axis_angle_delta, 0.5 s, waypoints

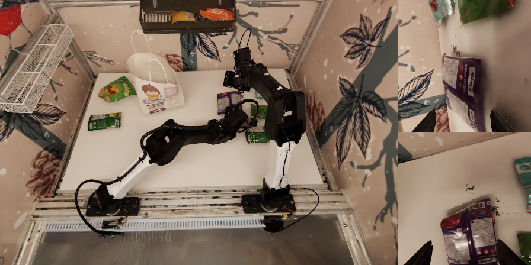R 522 -210 140, 59 8 -81, -12 -98 -18, 74. L 425 -204 44, 89 -22 -41, -41 5 -91, 60. Camera -182 -43 855, 52 0 -85, -2 -100 -2

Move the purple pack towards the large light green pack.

right position: 3.5 -1.1 -6.0; rotation: -0.63 0.18 0.76 16.4; gripper: 7.4
left gripper: 6.0
